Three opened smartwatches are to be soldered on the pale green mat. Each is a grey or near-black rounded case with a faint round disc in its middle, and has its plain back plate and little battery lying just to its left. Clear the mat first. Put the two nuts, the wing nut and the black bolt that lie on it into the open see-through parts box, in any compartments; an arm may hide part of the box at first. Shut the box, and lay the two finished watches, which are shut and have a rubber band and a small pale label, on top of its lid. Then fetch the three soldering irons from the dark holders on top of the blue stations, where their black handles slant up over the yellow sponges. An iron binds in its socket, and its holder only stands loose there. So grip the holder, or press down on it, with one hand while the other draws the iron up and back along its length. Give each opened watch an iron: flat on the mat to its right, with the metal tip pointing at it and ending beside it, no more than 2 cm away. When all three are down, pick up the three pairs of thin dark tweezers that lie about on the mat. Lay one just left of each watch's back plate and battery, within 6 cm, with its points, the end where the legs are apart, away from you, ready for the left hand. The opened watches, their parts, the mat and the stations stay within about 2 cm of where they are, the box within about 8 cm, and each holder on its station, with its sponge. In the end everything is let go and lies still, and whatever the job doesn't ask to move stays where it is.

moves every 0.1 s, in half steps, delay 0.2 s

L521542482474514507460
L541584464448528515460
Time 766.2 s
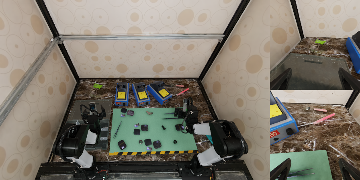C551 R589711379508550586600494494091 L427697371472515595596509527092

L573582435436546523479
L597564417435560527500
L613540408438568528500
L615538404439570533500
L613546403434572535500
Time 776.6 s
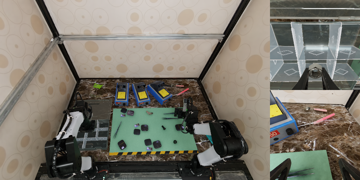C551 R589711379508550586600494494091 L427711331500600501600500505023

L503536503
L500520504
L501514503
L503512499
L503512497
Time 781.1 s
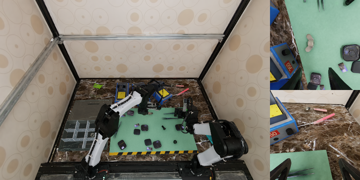C551 R589711379508550586600494494091 L519706369517598513483516403051

L527492514505514491500
L523488513503508491500
L521490508503506491500
L521490508503506491500
L521490508503506492500
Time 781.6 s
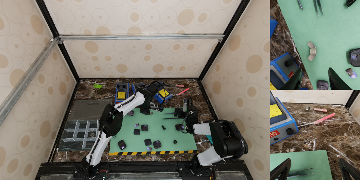C551 R589711379508550586600494494091 L522709370518598513474517405051

L517492506503504492500
L513494505502502494500
L506500502
hold
hold
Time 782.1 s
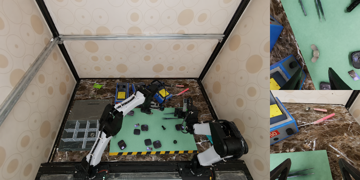C551 R589711379508550586600494494091 L525708371521597514472520406051

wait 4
L507520511503494497500
L513538522506490496500
L511566517503490499500
L504588508499488504500
L496584499495492507500
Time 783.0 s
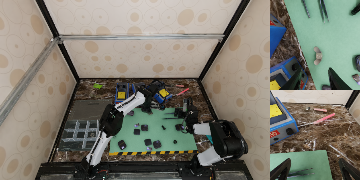C551 R589711379508550586600494494091 L527709373524596516474523406051

L494564498497492508500
L493534502500494504500
L491516501501494503500
L489512500
L488510498500496504500
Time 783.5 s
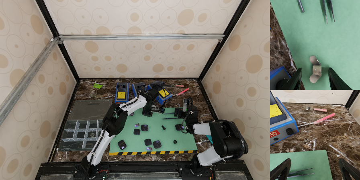C551 R589711379508550586600494494091 L528721373522596515476520405051

L486510497500496504500
L486510497500496506500
L488506498500496504500
L494498500
L494498500
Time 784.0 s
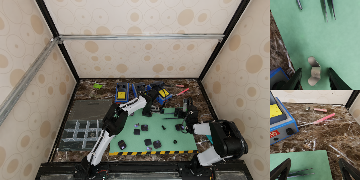C551 R589711379508550586600494494091 L527723373522596515476520405051

L494498500
L494498500
L494498500
L494500498
L494500498
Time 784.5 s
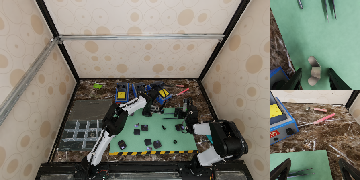C551 R589711379508550586600494494091 L527723373522596515478520405051

L494500498
L494500498
L494500498
L496500499
L496500499
L496500499
L496500499499500502460
L498498499499500502460
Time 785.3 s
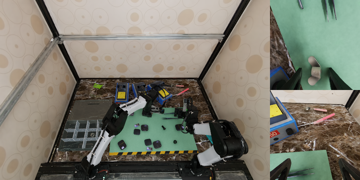C551 R589711379508550586600494494091 L527722373522596516478521405051

L502496501498502499468
L508494503500502496479
L509494503500502496479
L509492503500502496479
L506474500
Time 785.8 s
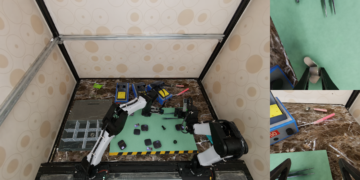C551 R589711379508550586600494494091 L526723373519597515477520405021

L504456500
L472426479499500497490
L439400458497500501490
L400378435494498504490
L378368427493498506490
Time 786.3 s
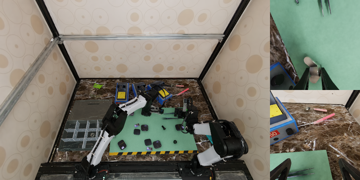C551 R589711379508550586600494494091 L524720371517598513477517404021

L370380426493496506490
L368398423491494507490
L368416425491492507490
L365424427493488508490
L360434429495484507490
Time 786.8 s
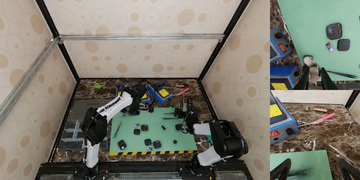C551 R589711379508550586600494494091 L500695359513598512480514403021

L357440432498480506490
L350452434499474504490
L346462437500472504490
L348476444500470504490
L352484451502470505490
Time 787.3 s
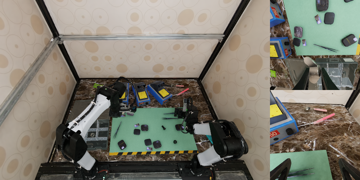C551 R589711379508550586600494494091 L472680347510599514496514401021

L375508469495476507490
L399530486491484507490
L447568510478502507490
L481598527469514508490
L509618544466522506490
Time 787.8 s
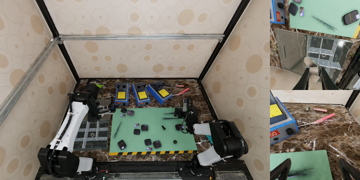C551 R589711379508550586600494494091 L444678340504599515517514402021

L522622551471522504490
L520606539484518503490
L513592528493512502490
L506584513499506502490
L503584510
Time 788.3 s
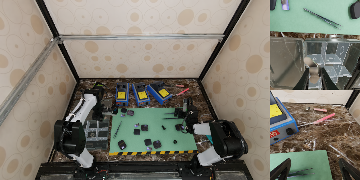C551 R589711379508550586600494494091 L445699347501600494507494400021

L502588501499504502490
L501588496497504501490
L501578492496502500490
L500566487493502502490
L501544492
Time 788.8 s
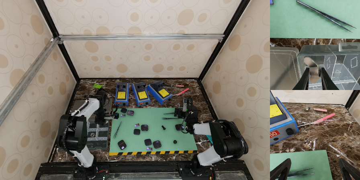C551 R589711379508550586600494494091 L445713347501600493506493400021

L500528494
L500518494
L502516490
L500516487
L500516487
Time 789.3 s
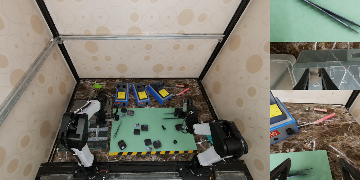C551 R589711379508550586600494494091 L445718347501600492506492400021

L500514487
L499510491
L500504496
hold
hold
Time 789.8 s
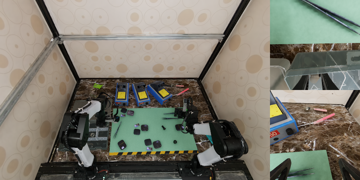C551 R589711379508550586600494494091 L445720345500600490505490401021

hold
L500500500500500500514
L500500500500500500506
L500500500500500500505
hold
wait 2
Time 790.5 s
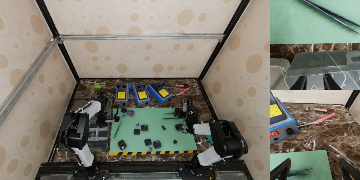C551 R589711379508550586600494494091 L445720345500600490505490401028

hold
R512490507500504500500
R525480513500506500500
R558462528496516499500 L500480500
R585440540496524500500 L500460500
R605420550496528500500 L500414500
R609416547494528500500 L499372502500498500500
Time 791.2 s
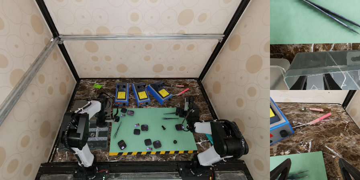C551 R594710382513551585599494489091 L445720345500599490505490401028

R597422542496524500500 L521372508507492498530
R586430538497520501500 L541396505511488498530
R559454526497514501500 L591446491512486496517
R542476520496510500500 L630476489513484494500
R519500507493504502500 L658490494518480492500
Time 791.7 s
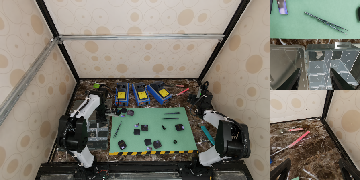C551 R615690393528548583595494471091 L450703349500600495506495400057

R510506502493502502500 L667494504522474487500
R506502500 L668498513523464483500
R506498502 L672502519521456478500
R505494504 L674502524520450473500
R507492505 L676500525519446471500
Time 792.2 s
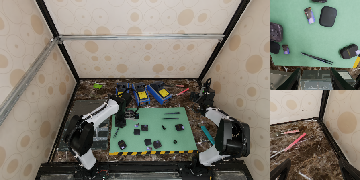C551 R618690394530550581595494469091 L481704344503600501508501400057

R505494504 L679498524516444468500
R503498503 L680496522514444467500
L680496520511446466500
L680494520508450467500
L667492521507456469500
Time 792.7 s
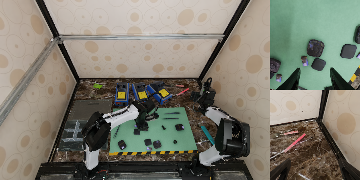C551 R619689395530550581595494468091 L515709342514599509531504405057

L654492521507462470500
L615486519507472475500
L584482521506478479500
L550478521506484483500
L534476523507488488500
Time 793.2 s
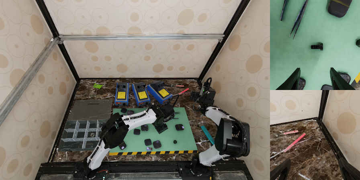C551 R619689395530550581595494468091 L543712341523596513548500412057

L525478520506492489500
L523478519506494489500
L520480516505494491500
L518480515505494491500
L516482514507496492500
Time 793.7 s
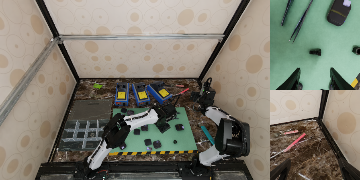C551 R619689395530550581595494468091 L546712342525596514551499414057

L511490510504498495500
L508494507
L505494504
hold
hold
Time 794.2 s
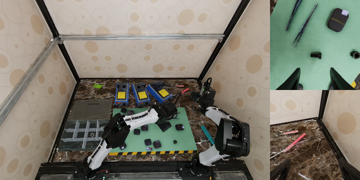C551 R619689395530550581595494468091 L548710344528595517553500415057

hold
L511520506501502496500
L523538513505504493500
L524562511501504496500
L513584505
L503580499496504505500
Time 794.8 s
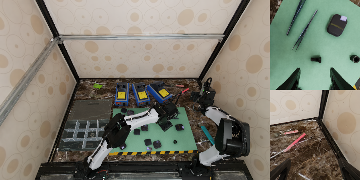C551 R619689395530550581595494468091 L550711345531593519553499415057

L497564497496504505500
L499534497
L499516497
L495512496
L493512495
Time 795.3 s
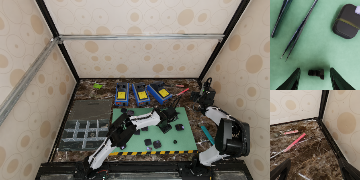C551 R619689395530550581595494468091 L552722346530594518553500415057

L491512495
L492512493
L492512493
L494508493
L497504497
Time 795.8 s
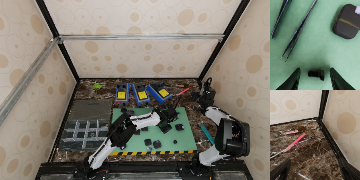C551 R619689395530550581595494468091 L552722346530594518552500415057

hold
hold
hold
L500500500500500500460
L500500500500500500460
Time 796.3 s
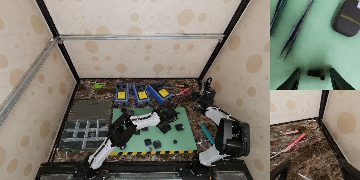C551 R619689395530550581595494468091 L551723345529594517551500414057

L500500500500500500461
L497500501500500500470
L499500502500500500470
L500500500502500501470
L496482499
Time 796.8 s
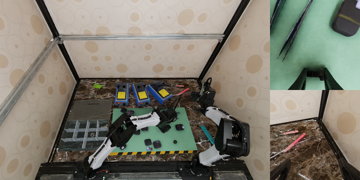C551 R619689395530550581595494468091 L552723345529594516551499414031

L491464497
L460446492499494502490
L428426486497490501490
L380422479494480504490
L354418484495472502490
L340426488495466502490
L338440487493462506490
L339450481493460508490
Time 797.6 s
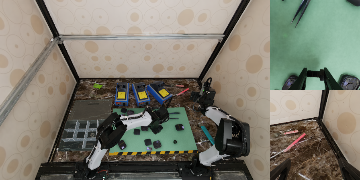C551 R619689395530550581595494468091 L532717341523596514557499418031

L338456476490460509490
L333458474490456509490
L333458474490452511490
L333460472490448511490
L335462469488444510490
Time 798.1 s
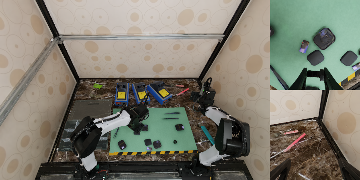C551 R619689395530550581595494468091 L500710337514598513576497436031

L333466466488440510490
L334466464486436510490
L343468469489434507490
L351470477493434506490
L380488485497444503490
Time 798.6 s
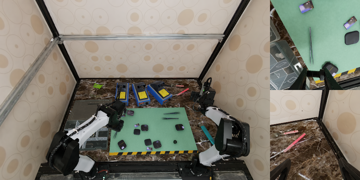C551 R619689395530550581595494468091 L467704335506599512595498470031

L405504491499456502490
L445532492499474502490
L474550495499488502490
L492558497501496503490
L496562499499498502490
